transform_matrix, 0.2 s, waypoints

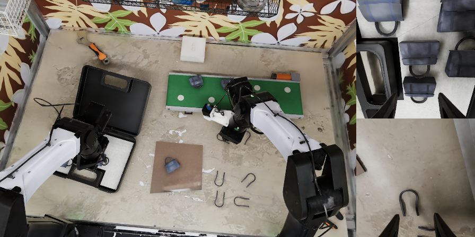R 359 -159 37, 1 12 -99, 92 -40 -4, 46. L 237 262 48, -2 11 -99, 97 -23 -4, 55. Camera 62 -3 875, 37 2 -93, 8 -100 1
right matrix: 0.403 0.915 0.013 0.359 0.908 -0.401 0.122 -0.159 0.117 -0.038 -0.992 0.037; gripper: 0.046
left matrix: 0.238 0.971 -0.015 0.237 0.966 -0.235 0.110 0.262 0.103 -0.041 -0.994 0.048; gripper: 0.055

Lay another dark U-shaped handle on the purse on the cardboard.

right matrix: 0.343 0.939 0.033 0.350 0.930 -0.345 0.128 -0.155 0.131 -0.013 -0.991 0.033
left matrix: 0.243 0.970 0.018 0.240 0.965 -0.244 0.096 0.261 0.097 -0.006 -0.995 0.053; gripper: 0.054
